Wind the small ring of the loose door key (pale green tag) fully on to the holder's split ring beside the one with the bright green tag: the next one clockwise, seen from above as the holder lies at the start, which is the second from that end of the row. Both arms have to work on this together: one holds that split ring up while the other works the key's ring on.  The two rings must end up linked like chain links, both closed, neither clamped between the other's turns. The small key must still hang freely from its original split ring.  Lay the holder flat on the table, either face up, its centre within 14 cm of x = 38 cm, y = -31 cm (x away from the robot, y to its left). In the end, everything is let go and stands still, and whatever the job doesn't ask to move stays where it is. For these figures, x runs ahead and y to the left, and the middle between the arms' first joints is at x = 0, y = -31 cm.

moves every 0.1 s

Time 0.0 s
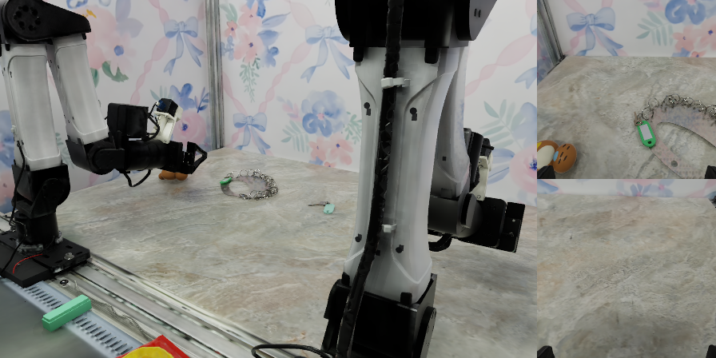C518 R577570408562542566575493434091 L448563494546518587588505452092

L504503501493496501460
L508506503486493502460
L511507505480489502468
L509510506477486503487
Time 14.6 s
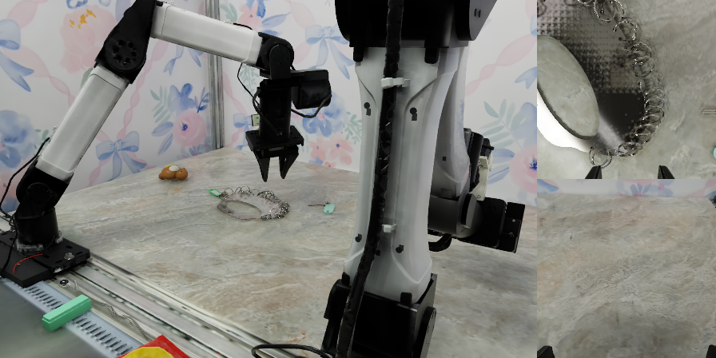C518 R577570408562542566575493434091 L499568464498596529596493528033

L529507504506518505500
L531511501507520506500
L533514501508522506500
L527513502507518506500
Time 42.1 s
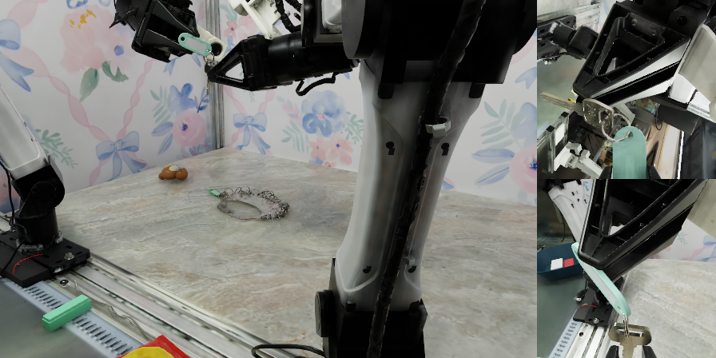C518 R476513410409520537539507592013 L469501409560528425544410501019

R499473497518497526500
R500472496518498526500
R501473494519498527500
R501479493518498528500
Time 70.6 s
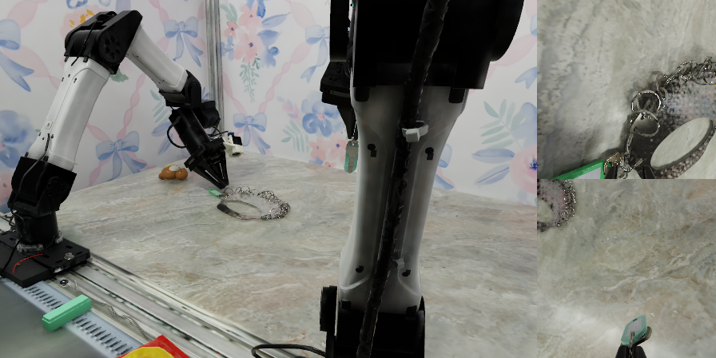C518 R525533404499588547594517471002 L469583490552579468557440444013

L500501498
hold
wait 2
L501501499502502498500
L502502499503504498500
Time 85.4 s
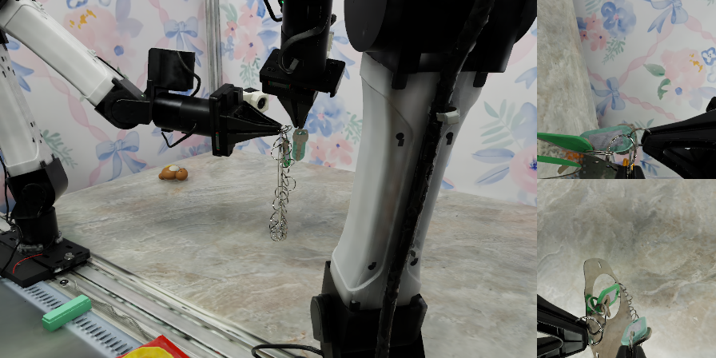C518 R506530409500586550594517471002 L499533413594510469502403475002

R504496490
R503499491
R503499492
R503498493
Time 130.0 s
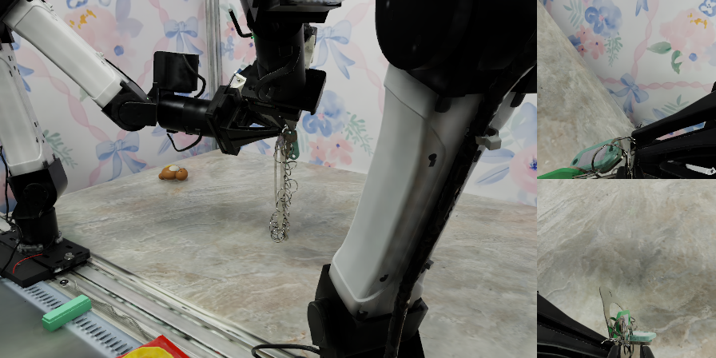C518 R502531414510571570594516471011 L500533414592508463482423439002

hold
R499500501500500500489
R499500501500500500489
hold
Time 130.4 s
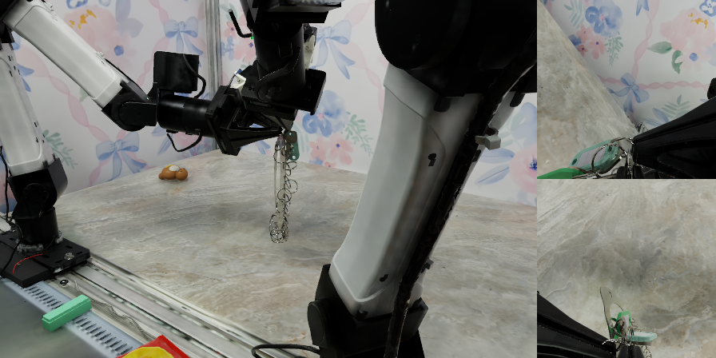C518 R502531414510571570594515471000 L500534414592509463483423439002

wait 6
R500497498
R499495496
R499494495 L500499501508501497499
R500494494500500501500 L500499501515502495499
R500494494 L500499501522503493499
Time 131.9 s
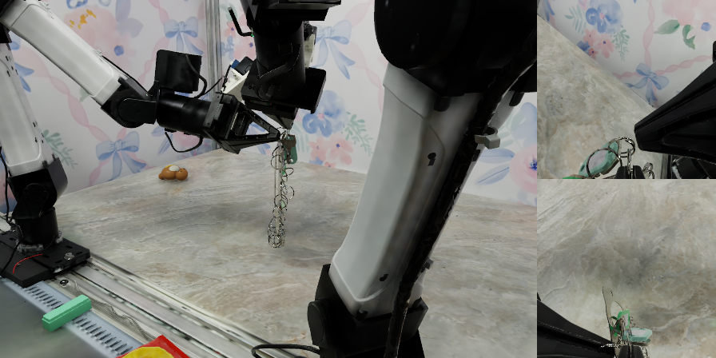C518 R502531413510572569595515471000 L499536414592513462475445420002

R499492494498500502511 L503491500529506490499
R499492495498500502508 L503491501529506490499
R500494495 L502492501528506490499
R500497495497500501500 L502493501528506490499
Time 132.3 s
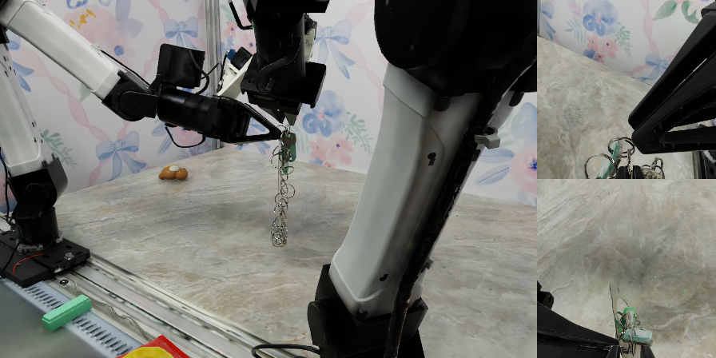C518 R502529413509572569595516471011 L499535414591517462467474409002

R500497495497500501500 L502493501528506490499
R500497495497500501500 L502492501528506490499
R500496495 L503491501528506490499
R500497494497500501500 L503491501528505490499
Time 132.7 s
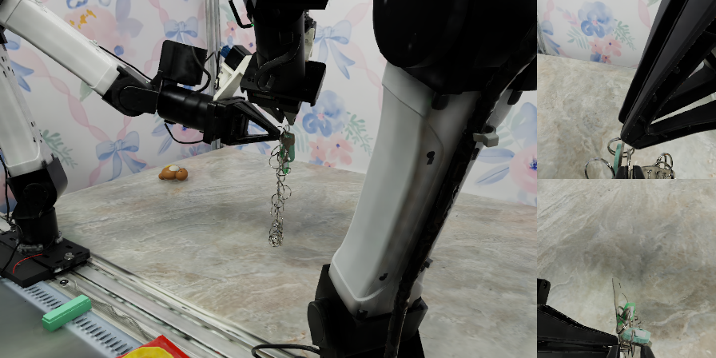C518 R502529412508573567595515472011 L499535414590520462461501408002

R500497495497500501500 L503492501528505490499
R500497495497500502500 L503492502529504490499
R499497495497500502500 L503492502529504490499
R500497495 L504491502529504489499
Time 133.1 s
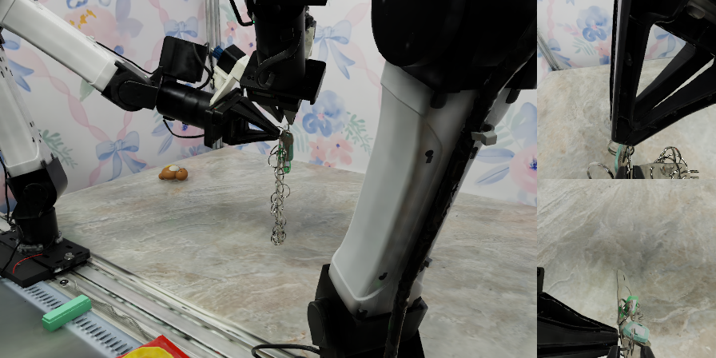C518 R501529412507574566595516472011 L499535414590522463458528414002

R500498495 L503492502528505490499
R500498495 L504492502528505490499
R500498495497501501500 L504492501528505490499
R500498495497500501500 L504491500528505489499
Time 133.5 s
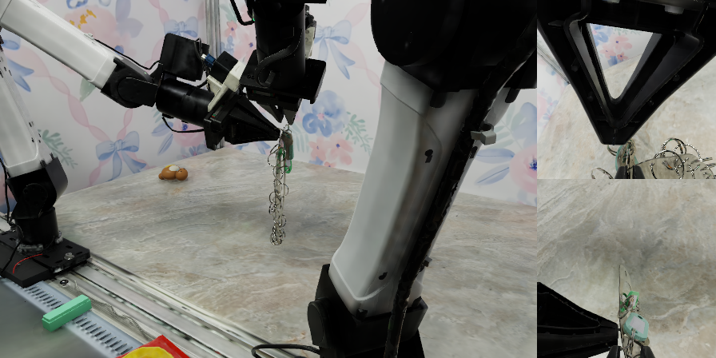C518 R501528411507575565595516472011 L499535414590525465457553427002

R500498495 L503491501528504489499
R500500496 L503490502520503492499
R501499496 L503491502513502494499
R500499497 L504491502506501497499
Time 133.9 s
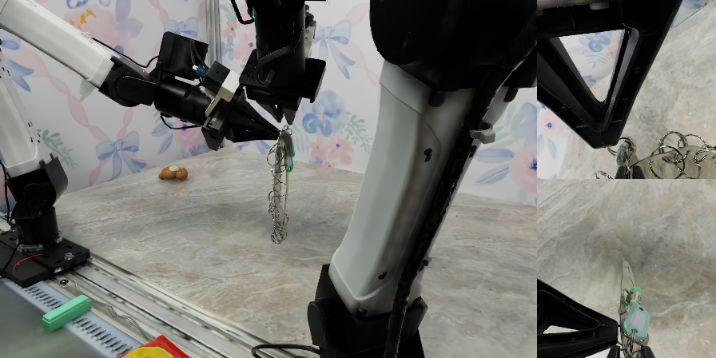C518 R501529411507576564595516472011 L499535414591525466459569440002

R501498497 L504491501503500498499
R501498498 L504491501
R500498499 L504491501
L503492501
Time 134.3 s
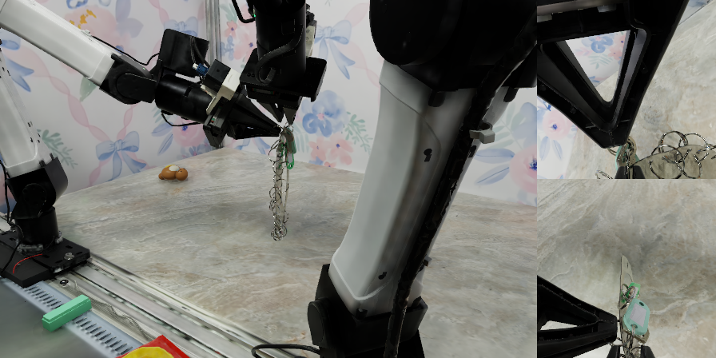C518 R501528410507577564595515472011 L500533415591525467460571442002

L502496500
hold
hold
hold
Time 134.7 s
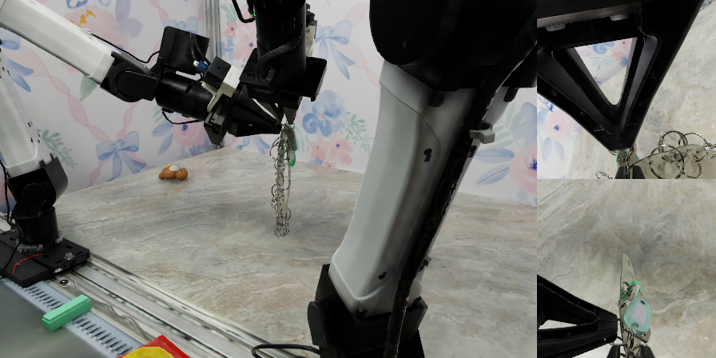C518 R501528410507577564595516471011 L500533415591525467460571442002

hold
hold
hold
hold
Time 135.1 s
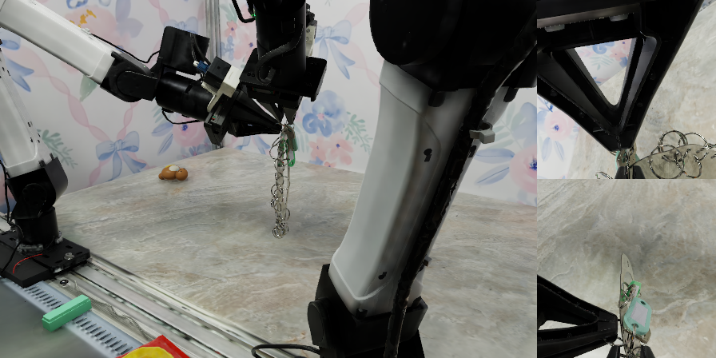C518 R501528410507577564595516471011 L500533415591525467460571442002

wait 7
R501500501
R501501502
R500502503
R500503504
R500503505
R500504506
R500504505
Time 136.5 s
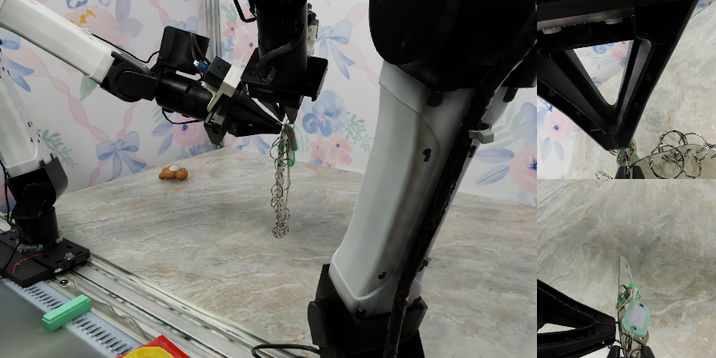C518 R502528411507577564594516471011 L500533415591525467460570442002

R499504505
R498504504
R498505503
R498505503
R499504503
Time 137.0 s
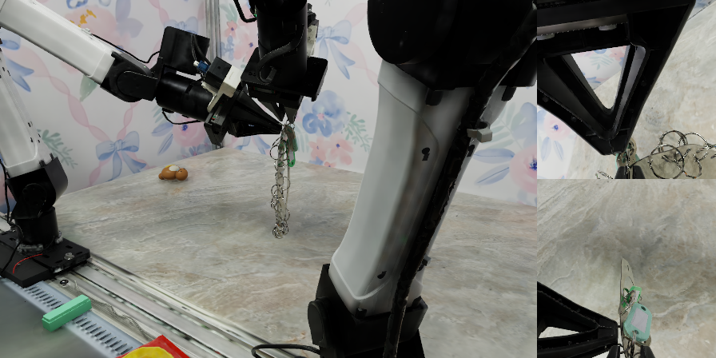C518 R501528411507576564594517471011 L500533415591525467460570442002

R499504502
R500504500
R500504499
R501503499
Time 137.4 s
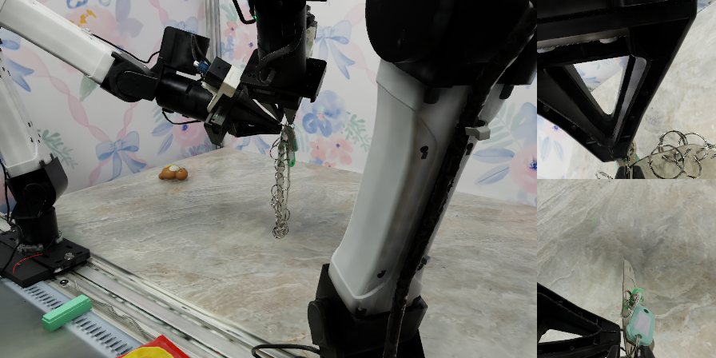C518 R501529412506576564594516471011 L500533415591525467460570442002

R501502499
R500501499
hold
R501501499
R502500499
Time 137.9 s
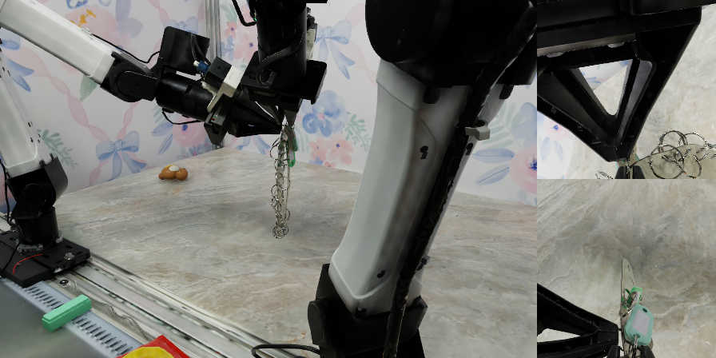C518 R501529412506577564595516471011 L500533415591525467460570442002

R502500499
hold
R501499499500500500488
R500498499500500500488
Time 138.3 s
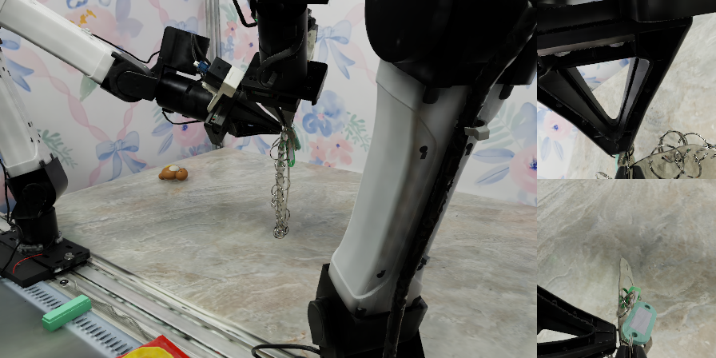C518 R502530412506577564595516471003 L500533415591525467460570441002

hold
R500498499
R500498499
hold
R501498499
R501498499
R501498499
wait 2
R501498499
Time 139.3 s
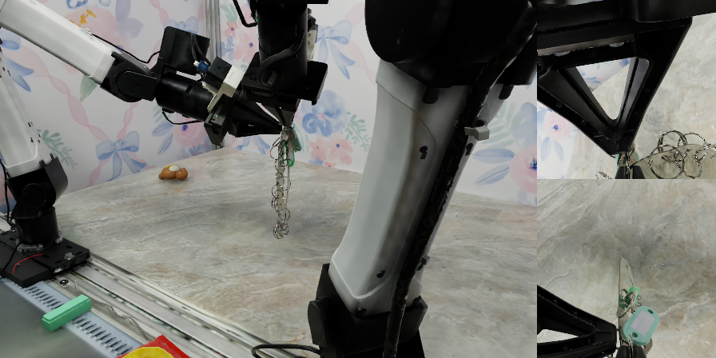C518 R502530412506577564595516471002 L500533415591525467460570441002

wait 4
R500502500499500501498
R500504499
R499504499498500501498
R498505498497500502498
R498505498496499502498 L500501500501500500499
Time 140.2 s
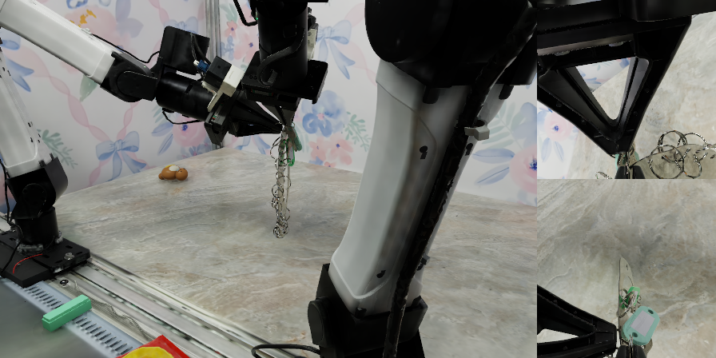C518 R502529411506577563595516471002 L500532414591524466460570441002

R498506497495499502498
R497507497494499502498
R497509497494499502498 L499502501502500500499
R497509497494499502498 L499503501
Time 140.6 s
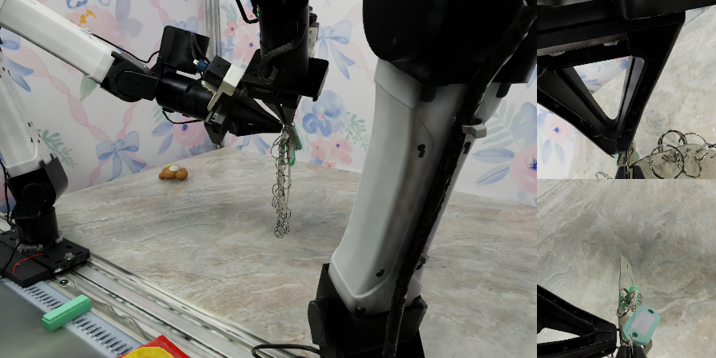C518 R502529411506578562594516471002 L500532414591524466460571442002

R496510496493499502498 L499503501
R496511496487497504498 L499503501504501500499
R496512496481496506498 L499503501506501499499
R496513496476495508498 L499502501507501498499
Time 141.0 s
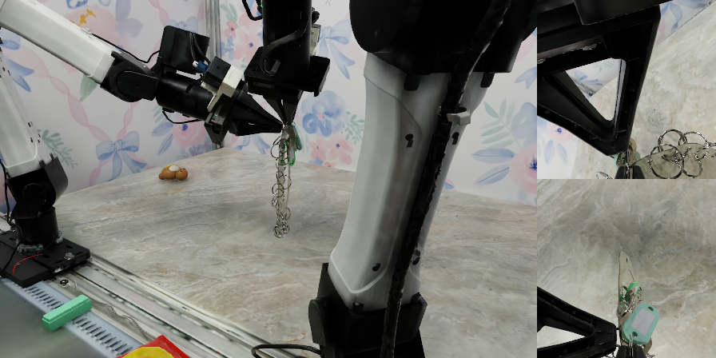C518 R502529412503584554594516470002 L500532414591524467461573444002

R495514494475494508498 L499502500508502498499
R494514492474493509498 L499502499509502498499
R493515490474493509498 L498502497509503498499
R493514489479494507498 L498501497507503499499
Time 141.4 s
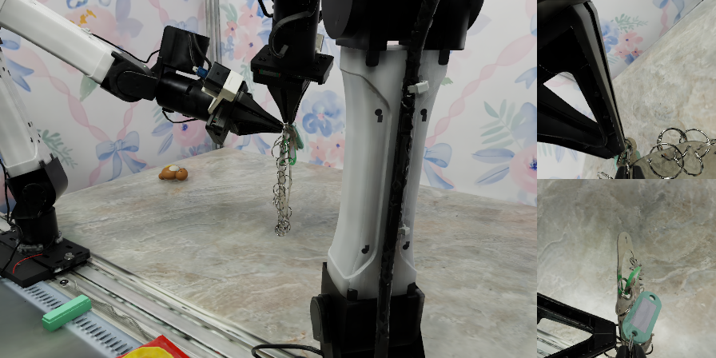C518 R502529413496593537594516469002 L500533415592525469462577449002

R493514488485495505498 L498501497504503499499
R494512488490496503498 L498500497503503499499
R494511489492497503498 L498498496
R495510491493497503498 L499498497
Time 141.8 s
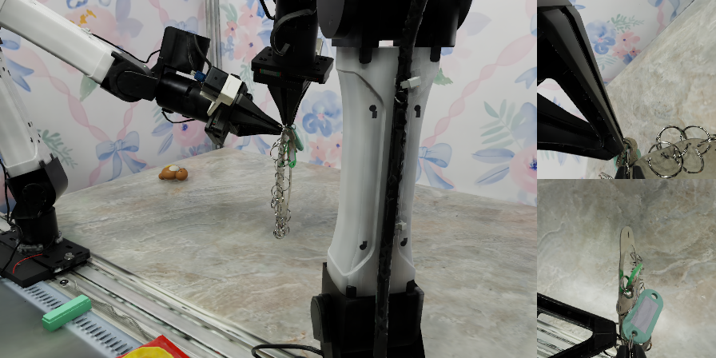C518 R502530412494594532594516470002 L500533415591526468461579453002

R495510491493497502498 L499498498
R496509493494497502498 L500498499
R496509494495498501498 L500497500
R497507495496499501498 L501496501
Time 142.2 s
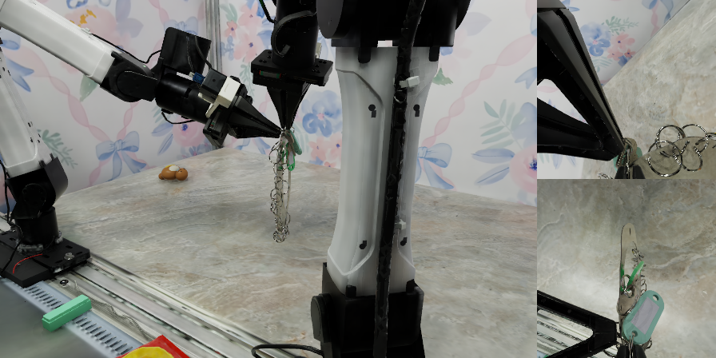C518 R501531411493595529594516471002 L499534414590527466459578453002

R498506496497500501498 L501495502
R500505496497500500498 L501494502
R500505497 L501494502
R500505497 L502494502
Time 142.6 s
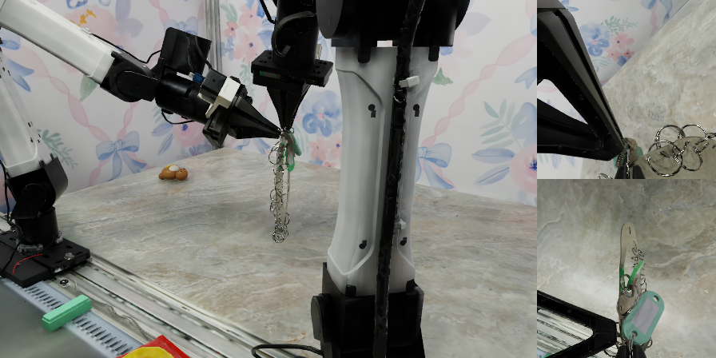C518 R501531411492595529594517471002 L499534414590527466459578453002

R500505497 L502494502
R500504497 L502493502
R500504497 L502493501
R500503497 L502493501
R500503497 L502493501
R501503497 L502493501
R500503497 L502493501
R501503497 L502493501
R501503497 L502493501
R501503497 L501493501
R501503497 L501494501
R501503497 L501494501
R501503497 L501494501
R501503497 L501494501
R501503497 L501494501
R500503497 L501494501
R500504496 L501494501
R500505496 L501494501
R499505495 L501494501
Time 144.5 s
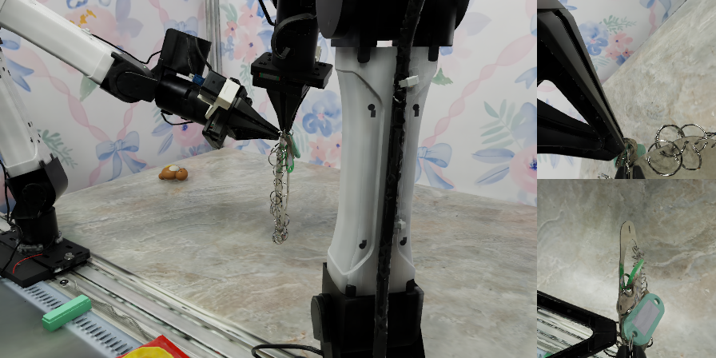C518 R501532411492596528594517471002 L499535414590528466458578453002

R499505494 L502493500
R499505493 L502492500
R499505493 L502492500
R499506492 L502492500
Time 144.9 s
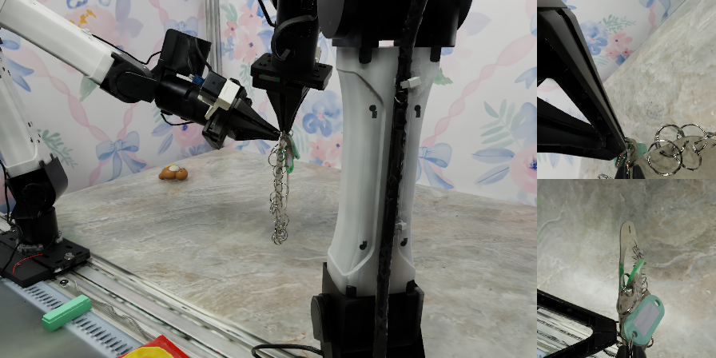C518 R501532411491595529594517471002 L499535414590528466458578453002

R499506493 L502492500
R499505493 L502492500
R499505493497500499498 L502492500
R499505493497500499498 L502492500
R499505493497500499498 L502492500
R499505493497500499498 L502492500
R499505493497500499498 L502492500
R499505493497500499498 L502492500
R499505493497500499498 L502492500
R499505493497500499498 L502492500
R499505493497500499498 L502492500
R499505493497500499498 L502492500
R500503494497500499498 L502493500495499499499
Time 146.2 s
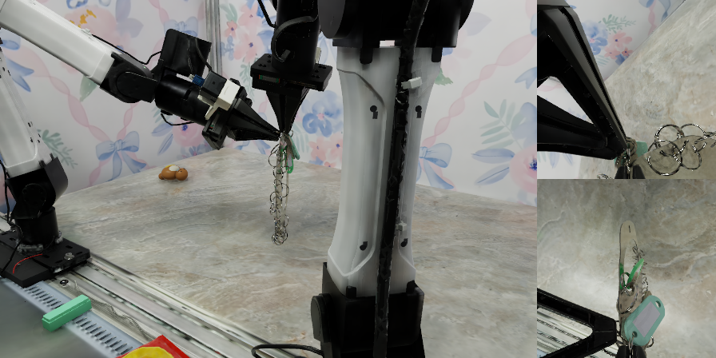C518 R501532411491595529594518471002 L499535414590528466458578453002

R500501495497500499498 L502492501491498500499
R501499495497500499498 L502493501487497501499
R502498497 L502493501485497502499
R502497498 L502494501483496503499
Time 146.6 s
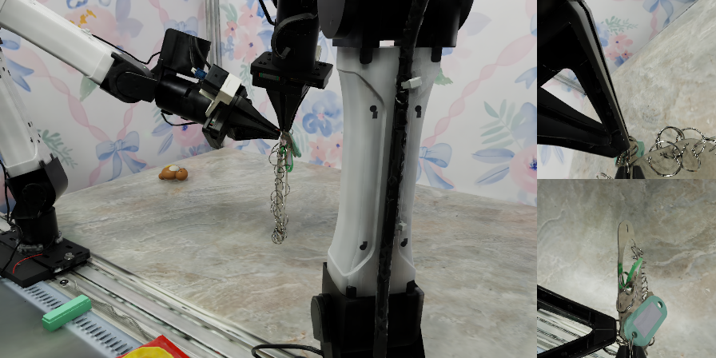C518 R501531410491595529594517471002 L499534413590527465457573447002

R502498500 L502496502483496504499
R502498501499501499498 L501497502484496504499
R503498501501501498498 L501497502485497503499
R503498502502501498498 L501498502486497503499
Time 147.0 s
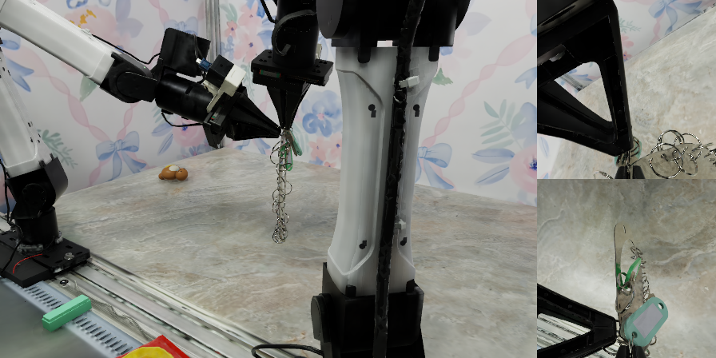C518 R501531411491596528594517471002 L499534414590526465457563435002

R504498503504501498498 L501498502486497503499
R504497503505501497498 L501498502486498503499
R504497504506501497498 L501499502487498502499
R504497504505501497498 L501499501490498501499
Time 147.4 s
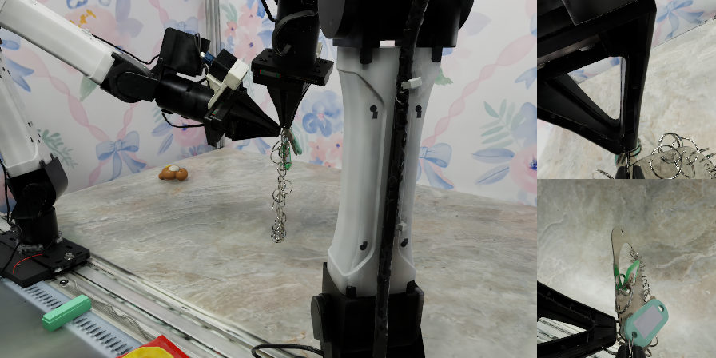C518 R501530411491595531594518471002 L499533414590525465457555428002

R504498503503501497498 L501500501493499500499
R504499503502501497498 L501500500495500500499
R503499502502501497498 L501501500496500500499
R503499502502501497498
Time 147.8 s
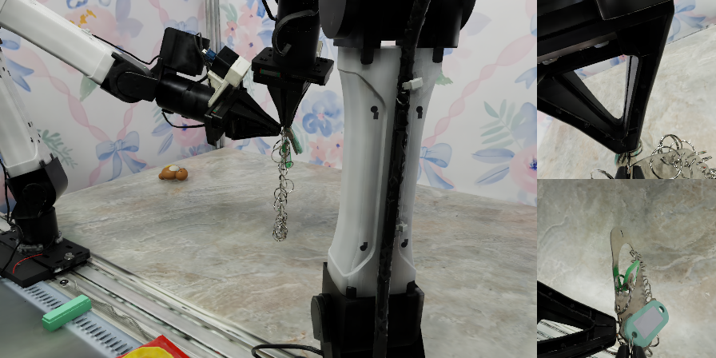C518 R501530411491594532594518471002 L499533414590525466457551425002

R503499502502501497498
R503499502502501498498
R503499501501501497498
R503499501501501497498
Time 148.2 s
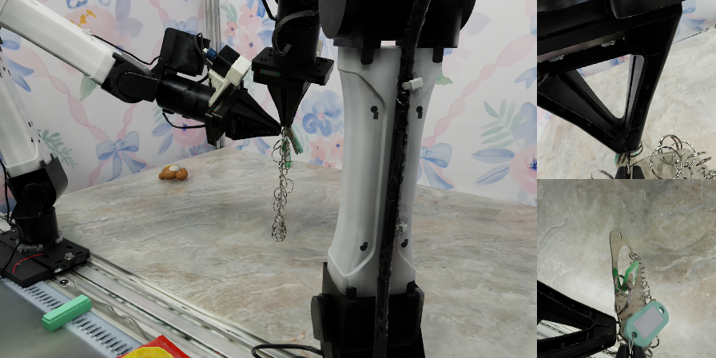C518 R501530411492594532594518471002 L500533414590525465457549424002

R503499501502501497498
R503499501
R503499501
R502499501
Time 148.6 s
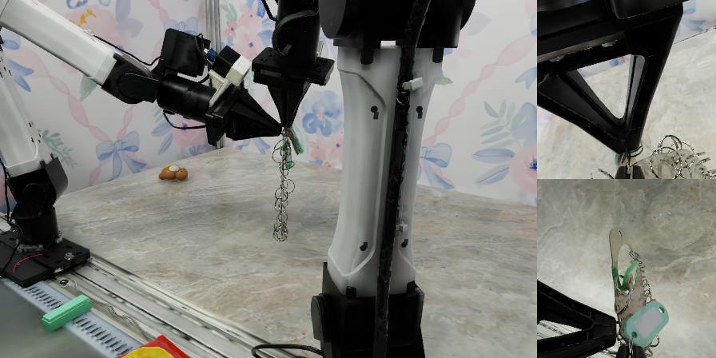C518 R502530411492594532594518471002 L500533414590524465457549424002

R502499502
R503499502
R503499502
R503499502
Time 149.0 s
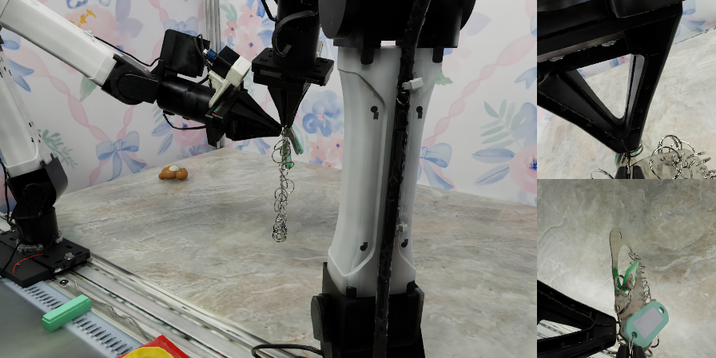C518 R501530411492594532594518471002 L500533414591524465458549424002

R503498502
R503498502
R503498502
R503498502
R503497502
R503495502
R504493503
R504492503
R504492503
R503495503
R503496503 L499503500
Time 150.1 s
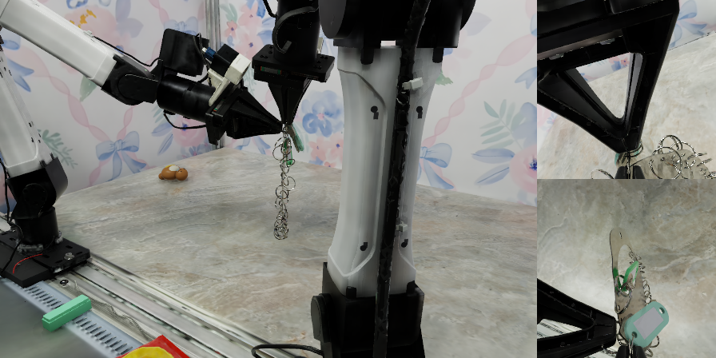C518 R502529411493594532594517471002 L500532414591522465458550424002

R503497504 L499504500
R503497503 L499504500
R503497503 L499504500
R502497503 L499504500
R502497503 L499504500
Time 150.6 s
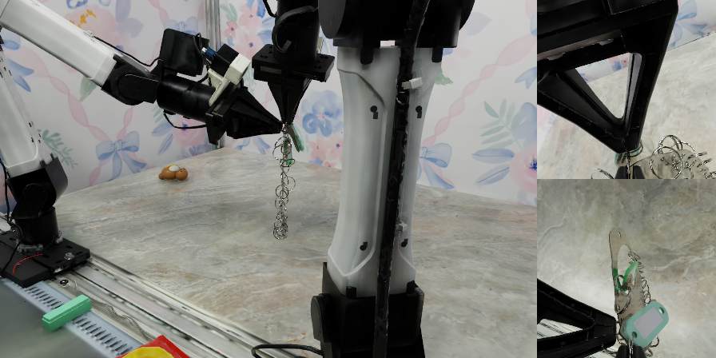C518 R502529411493595532594517471002 L500532414591522465458551425002

R502497503 L499504500
R502497503 L499504500
R502498503 L499504500
R502498503 L499504500
R502498503 L499504500
R502498503 L499504500
R501498503 L499504500
R501498503 L499504500
R501498503 L499504500
R501498502 L499504500
R501498502 L499504500
R501498502 L499504500
R501498501 L499504500
R501498501 L499503500
R501498501 L499504500
R501498501 L499504500
R501498501 L499503500
R501497501500501500514 L499503500
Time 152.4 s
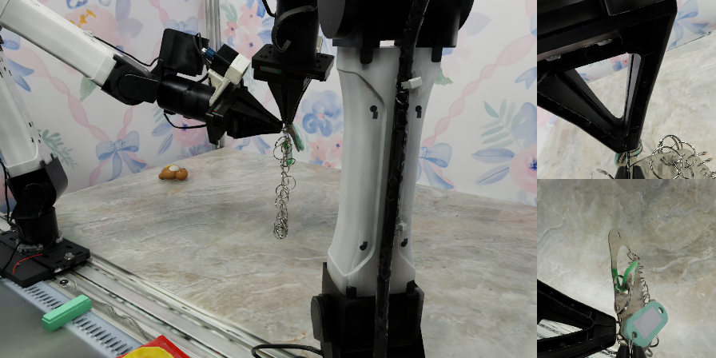C518 R502529411494595532594516471003 L500532414591522465459551425002

R502496500500500500509 L499503500
R501496500500500500506 L499504500
R497496501 L499505499
R495495502503499503500 L500505499497500503499
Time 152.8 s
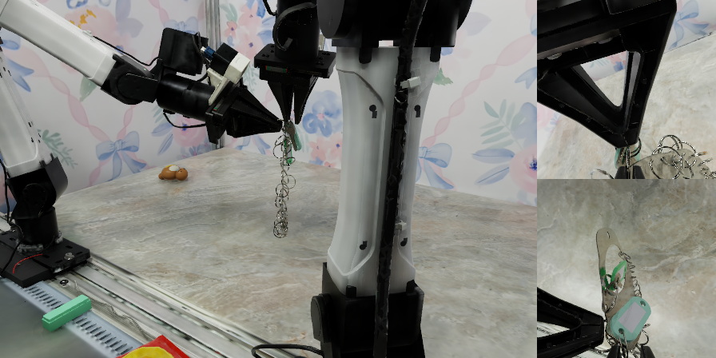C518 R504528411497595531595513470011 L500532414591521465459552425002

R495494502505499503500 L500505499494499504499
R494492502508500502500 L500504499487498506499
R495491501512501501500 L500504500482497507499
R494491501515501500500 L500504500478497508499
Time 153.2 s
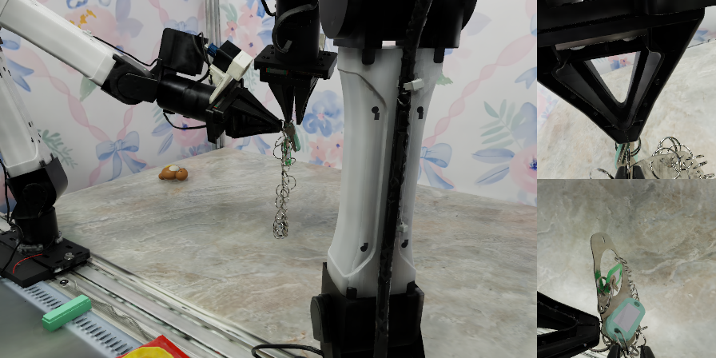C518 R504529410500594534595511469011 L500532415591522465459542419002

R494491502517501500500 L500504499475496508499
R494491505518501501500 L500504498474496508499
R493492509518501501500 L499505496474497508499
R492492511519501501500 L499507496474497508499
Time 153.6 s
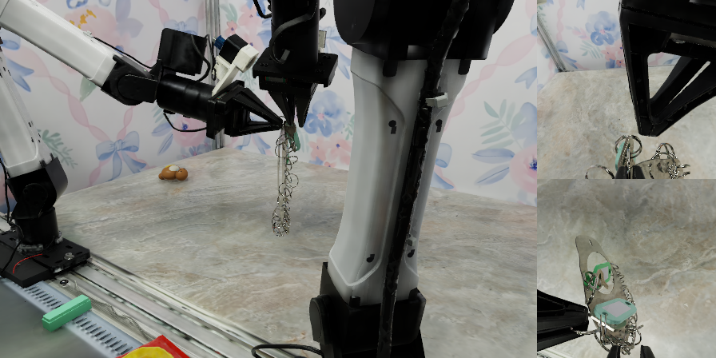C518 R505529408505590543595510469011 L500531415592520466462522410002

R491491512520501501500 L499507496473498508499
R491491511520501501500 L499507497473497508499
R492489511521501502500 L500507497473497508499
R492488511521501502500 L500508497473497509499
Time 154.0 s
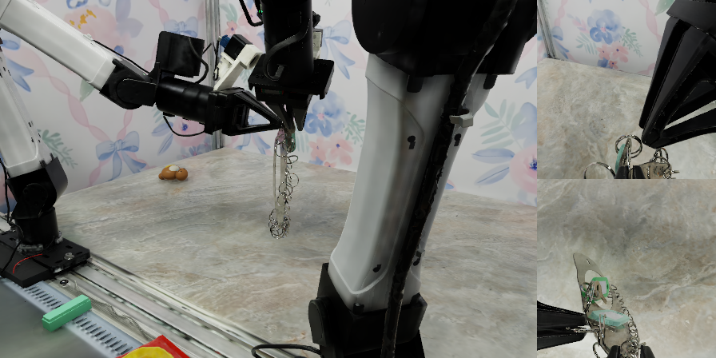C518 R505531409510583555595509469011 L500531415592518465466493406002

R492488511521501502500 L500508497473497509499
R491488512521500502500 L500509497474498509499
R491488511520500502500 L500510497474497509499
R491488511520500502500 L501510497474497509499
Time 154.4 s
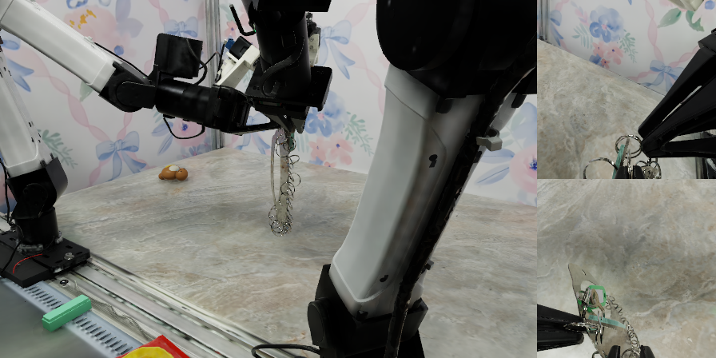C518 R505532409514575565595509469011 L499531415592516465471468410002

R491488510521501502500 L501510497473497509499
R492488510521501502500 L501509497473497508499
R492487509521501502500 L500509497474497508499
R492485510518500503500 L500508497481498506499
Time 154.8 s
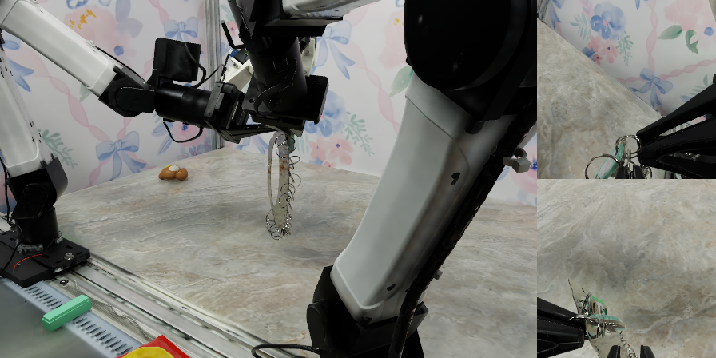C518 R504533409518566573595509468011 L499531415593514465478445419002

R492484509514499504500 L501507497488499504499
R492485509511499505500 L501507497494500502499
R492487507508498505500 L501508497497500502499
R491490505507497505500 L501509497
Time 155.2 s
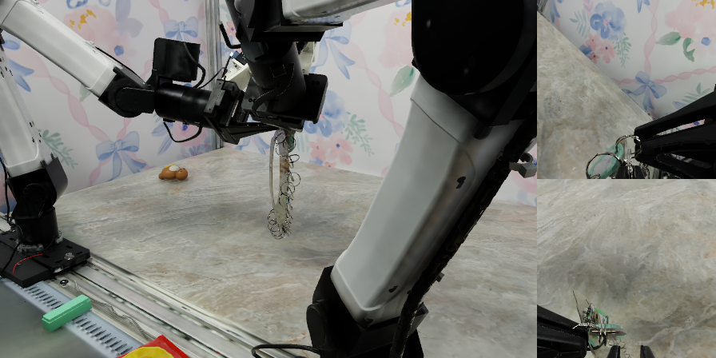C518 R505531411520561576594510467011 L499531415593513465480439423002

R491491504506497505500 L501509498
R491492504506497505500 L501509499
R493494503504497504500 L500506498
R494497502502497503500 L500502499
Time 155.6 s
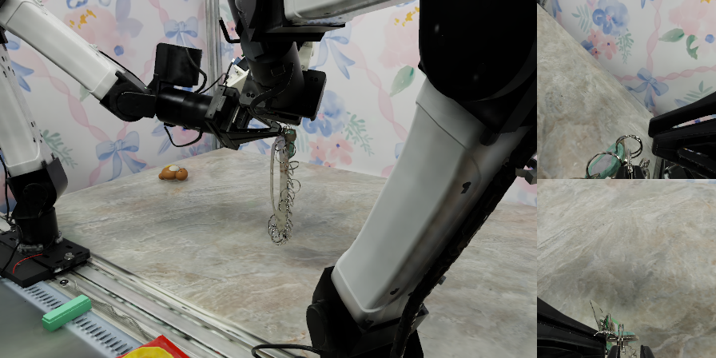C518 R503529411517558580594514469011 L500534414593514465481438424002

R495500501500498502500
R497501500
R499502500
hold
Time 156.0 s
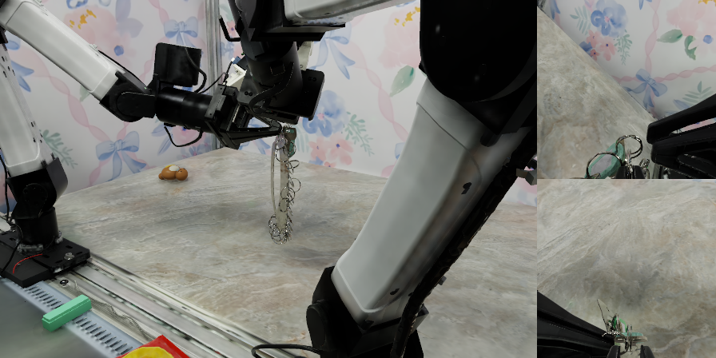C518 R502529412515558580594516471011 L500533414593514465480438424002

hold
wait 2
R501502501497500500500
R501503502494499501500
R501504504491499502500
